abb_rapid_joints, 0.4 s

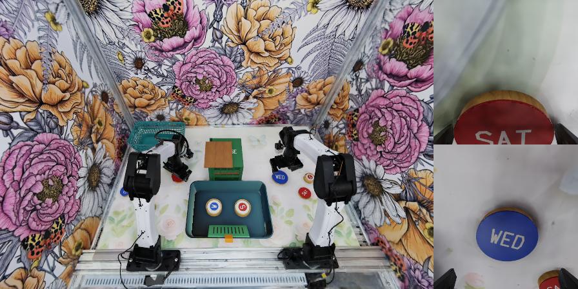R joints 5 115 88 -64 0 -4, 369 -272 74, -1 0 -100, 15 -99 0, 93. L joints -7 122 85 -53 0 28, 386 253 15, -1 1 -100, -58 -81 0, 93. Camera -133 47 886, 64 1 -77, -1 -100 -2
T_ROB_R: MoveAbsJ [4.8,114.8,87.9,-64.0,-0.4,-4.3], vmax, fine, tool0;
T_ROB_R: g_MoveTo 93.1;
T_ROB_L: MoveAbsJ [-7.3,122.2,85.0,-53.4,-0.3,27.9], vmax, fine, tool0;
T_ROB_L: g_MoveTo 93.0;

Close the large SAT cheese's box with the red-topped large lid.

T_ROB_R: MoveAbsJ [4.8,117.5,81.9,-55.4,-0.3,-4.3], vmax, fine, tool0;
T_ROB_R: g_MoveTo 93.6;
T_ROB_L: MoveAbsJ [-7.4,122.0,85.3,-53.9,-0.3,27.8], vmax, fine, tool0;
T_ROB_L: g_MoveTo 71.0;
